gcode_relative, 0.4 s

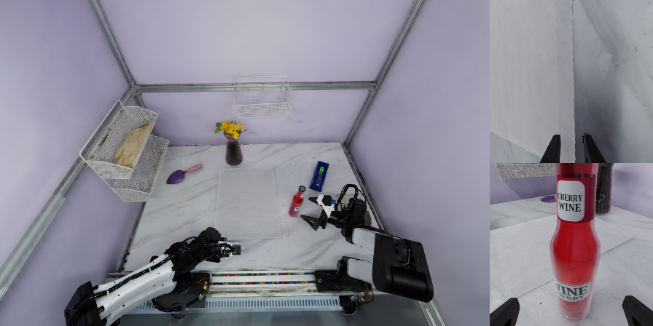R 256 -207 105, 53 82 -22, 84 -54 1, 93. L 141 151 44, 48 -43 -77, -85 1 -53, 21. Camera -146 61 888, 65 0 -76, -2 -100 -1

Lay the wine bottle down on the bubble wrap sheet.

T1 G91 G1 X10.0 Y16.6 Z-5.0 A0.1 B0.1 C-0.3 S93.4
T2 G91 G1 X1.1 Y0.5 Z-11.2 A0.3 B-0.2 C-0.1 S20.3
